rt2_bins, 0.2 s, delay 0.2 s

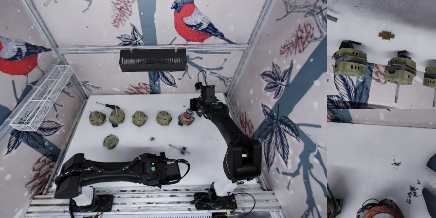R 467 -233 226, 74 21 -64, 18 -98 -11, 8. L 179 -8 165, 77 6 -64, -20 97 -14, 63. Camera -121 -56 880, 64 0 -77, -2 -100 -1

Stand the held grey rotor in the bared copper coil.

0 128 129 123 128 128 128 255 128 128 128 128 128 128 79
